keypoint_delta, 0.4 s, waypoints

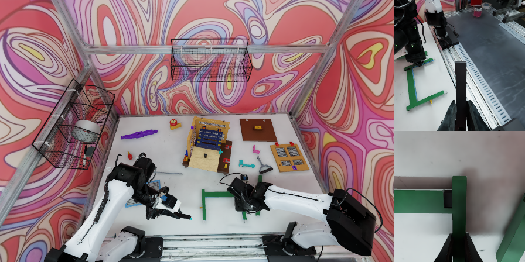R 202 875 285, -1 97 24, 100 0 1, 14. L -69 670 185, 80 52 -31, -38 3 -92, 12. Camera 905, 0 77 63, 100 1 0

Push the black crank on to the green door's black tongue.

R500510501512501498485500498 L498498494501498503492501482
